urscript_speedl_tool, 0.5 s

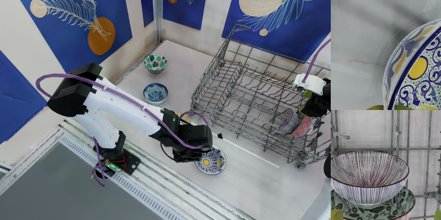R 485 502 381, -11 94 33, 50 -23 84, 56. L 103 646 236, 41 91 1, 91 -41 -2, 4. Camera 707, -1 82 58, 100 1 0

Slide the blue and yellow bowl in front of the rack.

speedl(in_tool([0.000, 0.000, 0.000, 0.00, 0.00, 0.00]), a=5) # right
rq_move(102) # right
speedl(in_tool([0.000, 0.000, 0.001, 0.00, 0.00, 0.00]), a=5) # left
rq_move(255) # left
